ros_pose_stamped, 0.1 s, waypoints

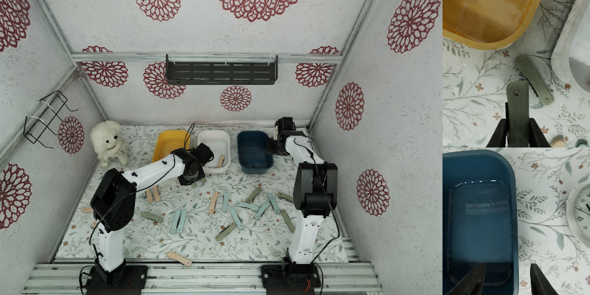R 496 -304 109, 49 5 -87, -7 -99 -10, 49. L 362 69 82, 36 11 -93, 38 -92 4, 22. Camera -125 -53 879, 64 -1 -77, -1 -100 1
right_pose: {position: {x: 0.4956, y: -0.3043, z: 0.1085}, orientation: {x: -0.966, y: 0.047, z: -0.250, w: 0.038}}
right_gripper: {position: 0.0494}
left_pose: {position: {x: 0.3621, y: 0.0687, z: 0.0819}, orientation: {x: -0.962, y: -0.196, z: -0.188, w: 0.017}}
left_gripper: {position: 0.0223}

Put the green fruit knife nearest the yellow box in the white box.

right_pose: {position: {x: 0.4574, y: -0.2848, z: 0.1155}, orientation: {x: -0.967, y: 0.104, z: -0.231, w: 0.017}}
right_gripper: {position: 0.0502}
left_pose: {position: {x: 0.3637, y: 0.0687, z: 0.1488}, orientation: {x: -0.964, y: -0.176, z: -0.202, w: 0.000}}
left_gripper: {position: 0.0000}
